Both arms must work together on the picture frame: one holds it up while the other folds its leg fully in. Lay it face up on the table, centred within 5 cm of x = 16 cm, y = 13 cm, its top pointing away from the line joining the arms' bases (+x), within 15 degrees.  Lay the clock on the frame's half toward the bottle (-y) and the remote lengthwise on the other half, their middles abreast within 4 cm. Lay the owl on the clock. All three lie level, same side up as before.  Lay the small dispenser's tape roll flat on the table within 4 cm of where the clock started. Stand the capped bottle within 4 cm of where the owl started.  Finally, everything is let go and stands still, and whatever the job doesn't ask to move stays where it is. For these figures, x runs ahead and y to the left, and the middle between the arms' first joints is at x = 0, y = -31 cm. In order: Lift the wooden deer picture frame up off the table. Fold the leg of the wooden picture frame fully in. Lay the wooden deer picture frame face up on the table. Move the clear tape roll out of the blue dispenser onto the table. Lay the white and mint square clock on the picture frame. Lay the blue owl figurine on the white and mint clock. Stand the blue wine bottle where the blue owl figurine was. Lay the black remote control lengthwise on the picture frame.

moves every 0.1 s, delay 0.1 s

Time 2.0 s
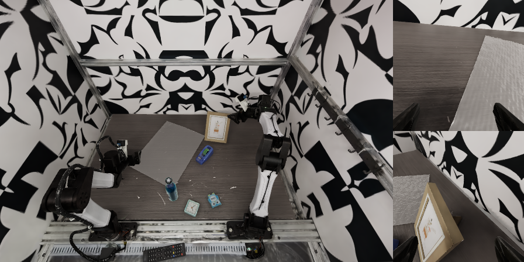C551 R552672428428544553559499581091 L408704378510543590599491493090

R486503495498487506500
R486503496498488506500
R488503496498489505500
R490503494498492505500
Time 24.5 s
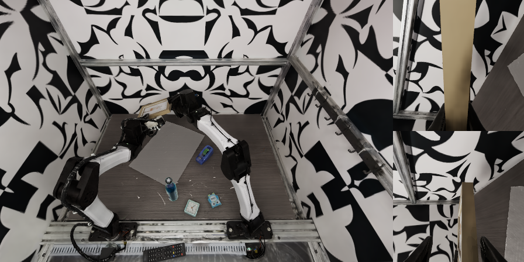C551 R466649418439537570537592485056 L433664406506517598534592482020

R534516480490501489500 L476497473497489494490
R531531475485501485493 L478497468495485493490
R530545473482501482493 L478500465493482492490
R524543478484501484500 L483501474495484492490
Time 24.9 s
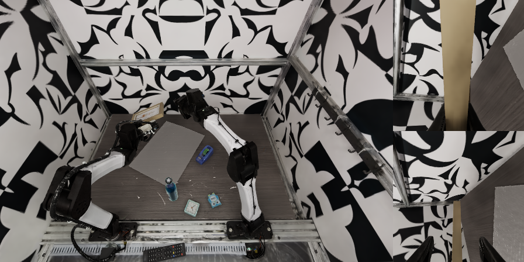C551 R474650414443545568543588478051 L425666399495524597537591479020

R527548477483501483500 L485507471493484493490
R531547475482502482500 L484513468491482493490
R529540478485502484500 L485512470492484494490
R531540475484503483493 L482512467493482494490
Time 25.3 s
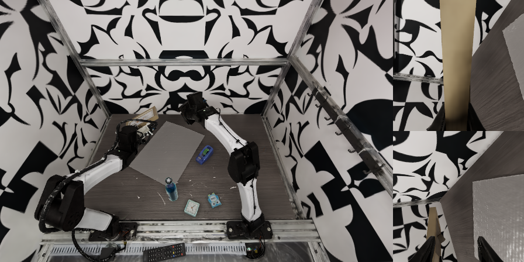C551 R479659410448559562552579468049 L421668392483532593542588478020

R533541472483502482493 L479513463493480494490
R531536474485502483500 L482512467494482495490
R533537473484502483500 L480514464494481496490
R534538472484502482500 L478516461494479496490
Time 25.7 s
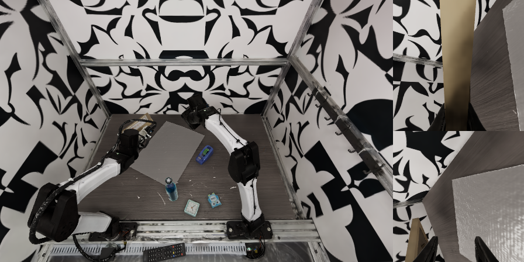C551 R485668405458573554561566457043 L416672382468541585548585477020

R533537472484502483500 L479516462494480497490
R534539471483502483494 L477517459494480498490
R535540470483502482494 L475517456494479499490
R534541470483501482500 L475517456494479500490
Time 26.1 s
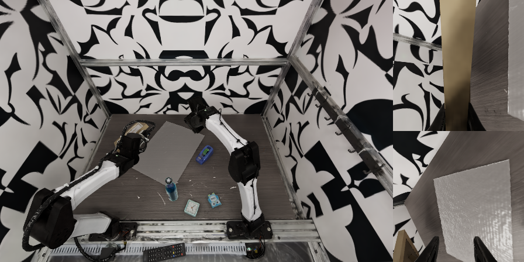C551 R491674400468583546567554450039 L411676372456548576553582479020

R535542469482501482500 L473518453494478501490
R535542469481501481500 L471518452494478502490
R536543469481501481500 L470518450493478504490
R536546468480501481500 L469517448493478505490
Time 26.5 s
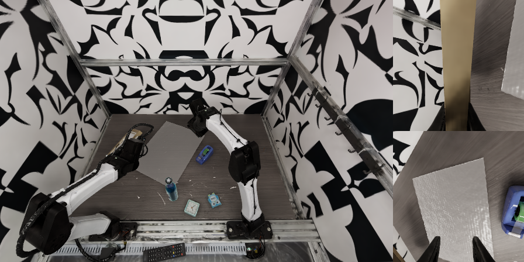C551 R496679395476589539571543445037 L407680363447553566557580483020

R537549468479501480500 L468516447494478507490
R537551467478501480500 L468515446494479508490
R534547469479501482500 L467513444494479509490
R530540472482501484500 L466510443494479510490
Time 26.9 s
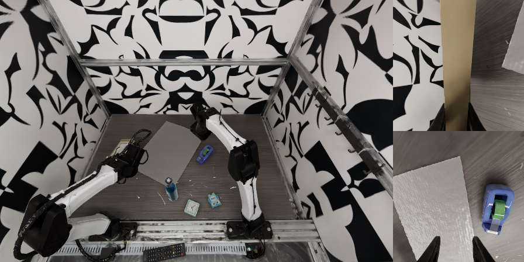C551 R503686390488595528575527439037 L400686349436557551561579488020

R527534474484500486500 L466508443493480511490
R525531476485500486500 L466505442493480513490
R524531476485500487500 L466502441492481514490
R524531477486500487500 L466500441492482515490
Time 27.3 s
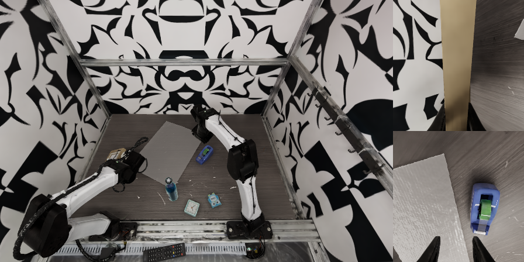C551 R506690387494598521576518438037 L395690337428560535562578495020

R523528478486500488500 L466502441491483516490
R523527478487500488500 L467503441490484517490
R522527479487500489500 L471501449490486516490
R521525480488500489500 L476504457491489515490
